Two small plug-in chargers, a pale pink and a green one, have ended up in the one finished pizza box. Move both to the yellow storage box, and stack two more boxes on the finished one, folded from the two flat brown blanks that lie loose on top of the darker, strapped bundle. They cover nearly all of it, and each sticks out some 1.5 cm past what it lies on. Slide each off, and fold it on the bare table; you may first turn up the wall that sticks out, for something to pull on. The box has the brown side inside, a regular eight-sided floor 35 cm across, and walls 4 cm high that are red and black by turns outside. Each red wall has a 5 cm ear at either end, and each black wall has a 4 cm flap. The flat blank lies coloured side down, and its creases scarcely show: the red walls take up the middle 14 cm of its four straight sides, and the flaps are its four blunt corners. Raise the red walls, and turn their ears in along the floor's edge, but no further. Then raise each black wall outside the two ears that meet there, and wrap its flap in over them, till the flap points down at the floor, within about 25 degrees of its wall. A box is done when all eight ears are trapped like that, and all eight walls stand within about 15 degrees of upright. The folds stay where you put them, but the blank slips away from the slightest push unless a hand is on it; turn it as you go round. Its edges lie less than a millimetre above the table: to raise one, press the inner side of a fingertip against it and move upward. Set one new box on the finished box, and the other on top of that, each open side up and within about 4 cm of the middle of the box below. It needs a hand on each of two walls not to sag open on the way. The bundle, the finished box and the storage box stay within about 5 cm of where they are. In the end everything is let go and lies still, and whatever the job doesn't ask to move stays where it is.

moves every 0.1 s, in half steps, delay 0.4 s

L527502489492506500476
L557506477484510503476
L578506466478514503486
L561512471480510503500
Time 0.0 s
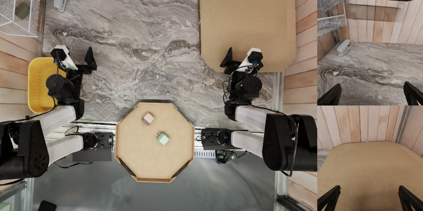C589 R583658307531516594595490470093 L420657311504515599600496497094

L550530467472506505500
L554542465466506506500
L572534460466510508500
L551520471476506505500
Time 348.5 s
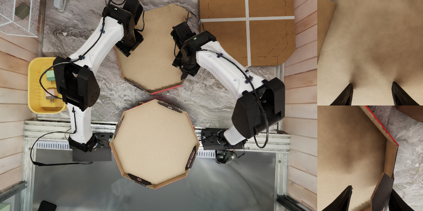C589 R528674298510599493589488456056 L470682321497600501570501572059

R544440462 L508528494
R569456448 L508528494
R589466437 L508528494
R574476452 L508528494
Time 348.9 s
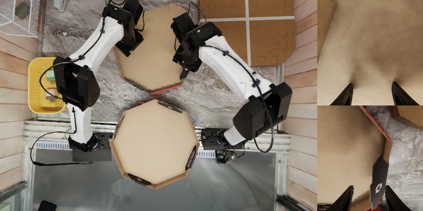C589 R528663300508600495589490456052 L470682321497600501570501572059

R539512476 L508528494
R504548494 L508528494
R490578503 L508528494
R480588509 L508528494
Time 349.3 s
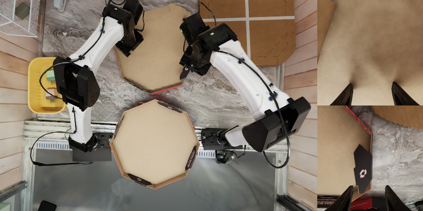C589 R536657293509599495589490455052 L470682321497600501570501572059

R477582511 L508528494
R481566511 L508528494
R488554509502502500493 L508528494
R494548504502502500493 L508528494
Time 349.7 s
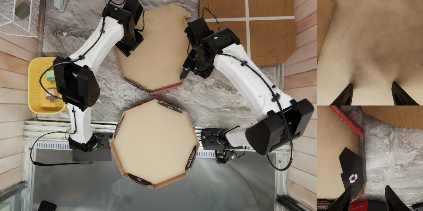C589 R536665294510599493589488456052 L470682321497600501570501572059

R500544498 L508528494
R502534494 L508528494
R500528494498502498488 L508528494
R498524494498502496488 L508528494
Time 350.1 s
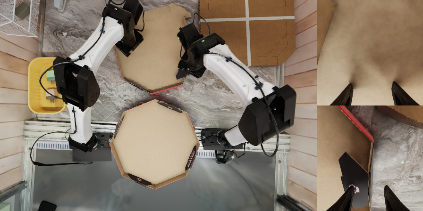C589 R533674296509599494589489456045 L470682321497600501570501572059

R500522492496502496494 L508528494
R505518488496502496493 L508528494
R507512488496502496493 L508528494
R511508487496500496489 L508528494
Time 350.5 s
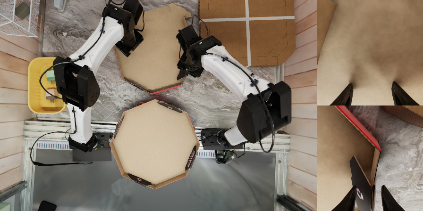C589 R532677297508600496589491456034 L470682321497600501570501572059

R511506485496500496492 L508528494
R511500485496500498487 L508528494
R511494485496500500491 L508528494
R509496488498500500482 L508528494
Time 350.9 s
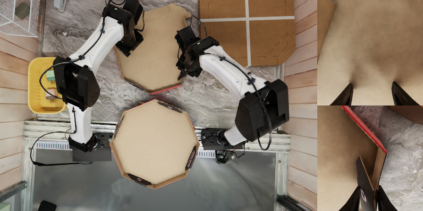C589 R532678297509599495589490456025 L470682321497600501570501572059

R505498490498500502486 L508528494
R500500492498500504495 L508530494
R502500494500502504495 L510530492
R500500494500502504495 L510528492
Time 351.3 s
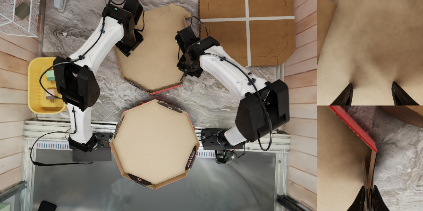C589 R534677296513599494589486456005 L470682321497600501570502572059

R500500494 L510528492
R500500494 L510528492
R500500494 L510530492
R500498496 L510530492
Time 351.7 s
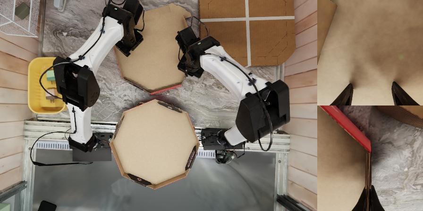C589 R534678296512599494589486456005 L470682321497600501570502572059

R500498496 L510528492
R500500496 L510528492
R500500496 L510528492
R500500496 L510528492
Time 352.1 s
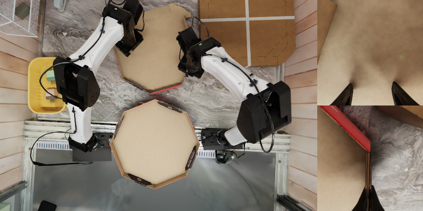C589 R534678295511599495589488456005 L470682321497600501570502572059

R500500496 L510528492
R500498496 L510528492
R500500496 L510528492
R500500496 L510528492
L510528492
L510528492
L510528492
L510530492
L510528492
L510528492
R500488498 L510498492
R500476500 L510468492
R500470500 L510448495
R501470516498488500495 L510420493
R504476532500476498495 L508394492
R506482544504468496495 L505382488
R509496560504456496495 L501406484
R510504570506448494495 L497442476494504500500
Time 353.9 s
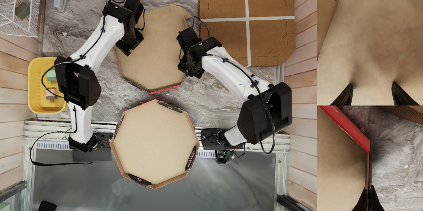C589 R533676294509599492588488454005 L470680322496600500570503572059

R504504580506442494495 L495466474492502500500
R498502582508438494495 L497470480
R494502582508438494495 L499468486
R492502581506436494495 L501468490
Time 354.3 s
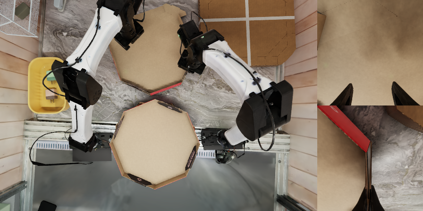C589 R532673300508599492594490467005 L471669323497600501570501572059

R490502583506438494495 L502468494
R488502581506438494495 L502470498
R484504577506438494495 L502476500
R483506569504440492495 L502482500
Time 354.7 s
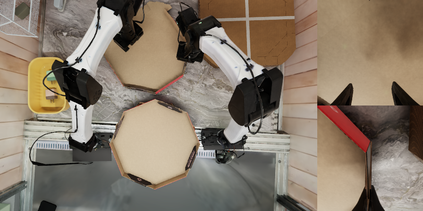C589 R529673310509600496599491490005 L471669321496600498570504572059

R491506551504452492495 L502482502506502500500
R492508540502456492495 L502482504506502498500
R494508532501460490495 L502484504
R492508536504464492495 L498490504
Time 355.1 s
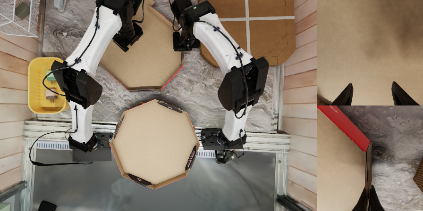C589 R524673321508600500599492515005 L471668320497600497570505572059

R494510532504468492495
R495510524502470492495 L498506502
R499510520502476492495 L498508502
R503516514502480492495 L498508502
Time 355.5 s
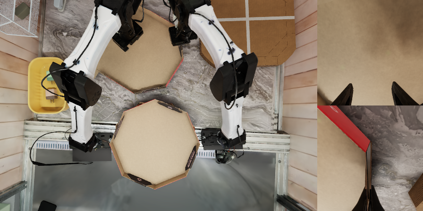C589 R521673327508600501595492529005 L471665320498600499570502571059

R504522508502484492495 L498508500
R505528510504486492495 L498506500
R503532510504488492495 L498506500
R503532512504488492495
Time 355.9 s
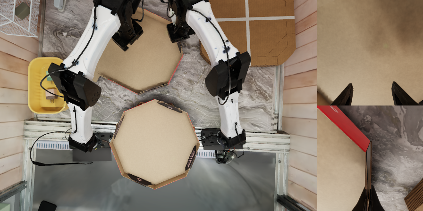C589 R520672329508600501593492536005 L471665321498600500571502571059

R501524516506488494495
R501520516508488494495
R501520516508488494495
R501520514506488494495
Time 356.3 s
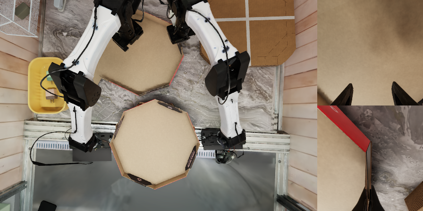C589 R521674328508600499593492537005 L471665321498600500571502571059

R501514514506488494495
R503512512506490494495
R503510510504492494495
R502508508504496496495
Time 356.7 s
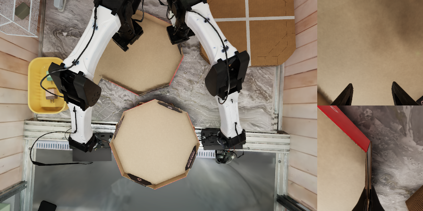C589 R521675328508600500593492537005 L471665321498600500571502571059

R502506504
hold
hold
R502502498
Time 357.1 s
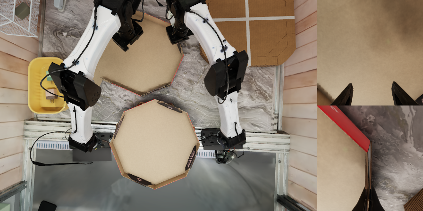C589 R520676330509600503591490541005 L471665321498600500571502571059

R502502498
R502502498
R502502498
hold
R502502498
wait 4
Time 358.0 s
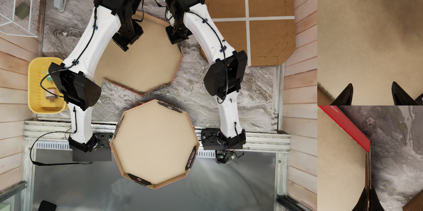C589 R520677330510599504590490541005 L471665321498600500571502571059

R502498498498500500525
R502498498498500500525
R502498498498500500519
hold
R498498504
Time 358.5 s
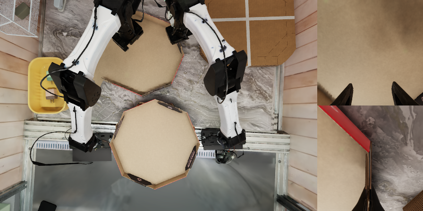C589 R520677330510599503591490541010 L471665321498600500571502571059

R498498504
R498468506504500502500 L484502505500512502521
R498438506508500504500 L470502508500524500521
R498428504508500504500 L466500508500530500512
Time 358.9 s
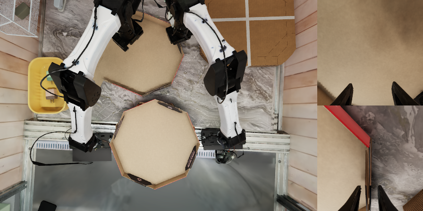C589 R521677329511599502590490541029 L471665321498600500571502571059

R500416500512500505500 L459498512502534500500
R502402498514500507500 L457488516506538498500
R502398498516500509500 L463484516506538496500
R487412475512500505531 L465476516508538496500
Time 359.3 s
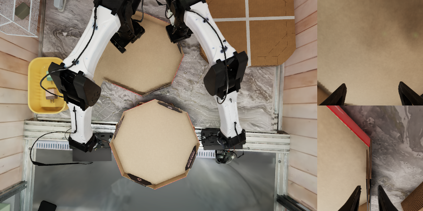C589 R520672330510599504591490541029 L469667320497600498576504565079

R471434451504500502531 L465468520510540493500
R462460432496500498517 L467468518510540493500
R456480420494500496500 L465466518510540493500
R458486416494502496500 L465466518510540492500
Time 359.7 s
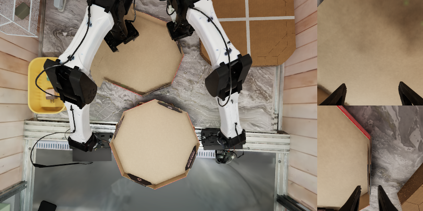C589 R520664329508599507591490541043 L462670322496600496585505552079

R464480426 L467464516510540492500
R459472436506506504500 L467464516510540492500
R457470438510506505500 L469466516510542492500
R457474440512506507500 L471466516510540492500
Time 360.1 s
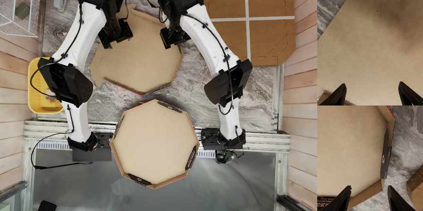C589 R514664317512599500589489544059 L456670324497600497593504537079

R468506464510506507500 L467466516509544490500
R481534489512506507500 L461466518509548490500
R491534510512506509500 L473466515509538490500
R493544516510504509500 L471466516509540490500
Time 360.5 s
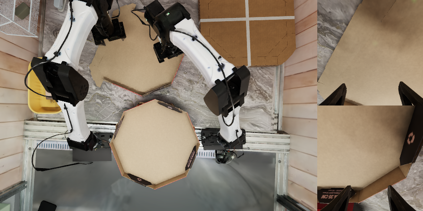C589 R508664304514599498589488544059 L449670325497600497598504519079

R489548521512504509500 L471466518509546490500
R491536520512502509500 L479466515510538492500
R495528516510502507500 L489492515507542490500
R493516516508502508500 L501518510505544490500
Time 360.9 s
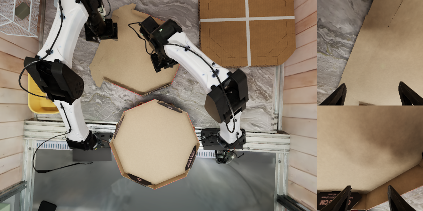C589 R506673300514599498589488543059 L442670327498600497600502502079

R495508514506502506500 L508522508505538490500
R499508512504502504500 L510532505505536490500
R500510508 L511530511507532490500
R502514506 L511528513507530490500
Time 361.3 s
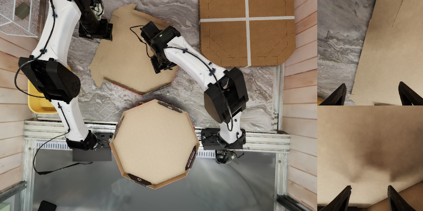C589 R505678301512599501590489543059 L438670328499600498598501482079

R504516504 L511520517509526490500
R506516502 L511512515508518492500
R506516502 L511514511506512492500
R506516502 L510514509506506492500
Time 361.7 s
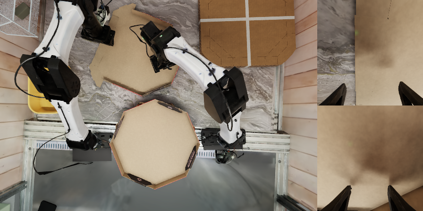C589 R505678302511599503590489543059 L438677327499600496594499467079

R506518502 L508518508504504492500
R506518502 L508520508504502492500
R504518502 L510516509504502492500
R504516504 L510518507504502492500
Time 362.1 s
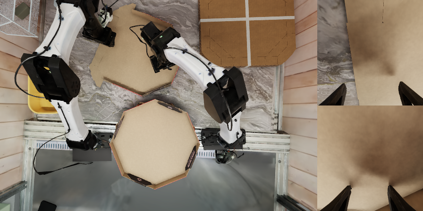C589 R505679302511599503590489543059 L438679328500600498592500460079

R506514502 L510514505502502492500
R506514502 L510512505502500492500
R506514502 L510508505502500492500
R506514502 L510508505502500492500
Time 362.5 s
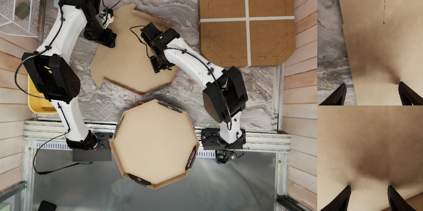C589 R505680302511599503590489543059 L438681328500600499591500460079

R506514502 L510508505502500492500
R506512502 L510508503502500492500
R506512502 L508508504502500494500
R506512500 L506506504
R506512500 L506506502
